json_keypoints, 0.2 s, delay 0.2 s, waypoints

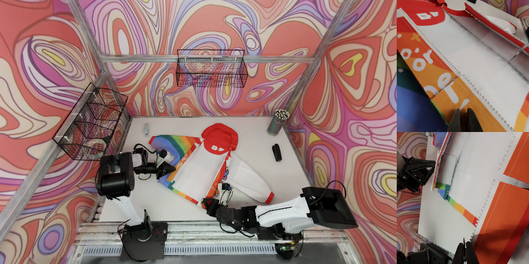R 112 29 90, 59 64 -49, 3 -62 -78, 2. L 287 196 72, 15 -91 -38, -92 -27 30, 7. Camera -126 66 878, 64 -1 -77, -1 -100 0
{"right": {"points": [40.8, -47.7, 149.2, 111.3, 36.2, 98.9, 111.8, 22.6, 81.8]}, "left": {"points": [269.2, 305.7, 117.2, 274.4, 192.3, 75.8, 299.2, 199.6, 67.8]}}

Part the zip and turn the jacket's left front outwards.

{"right": {"points": [44.6, -49.3, 151.2, 121.3, 29.6, 102.2, 121.6, 17.0, 86.5]}, "left": {"points": [260.0, 304.4, 113.9, 262.9, 190.4, 75.1, 282.1, 195.9, 66.3]}}
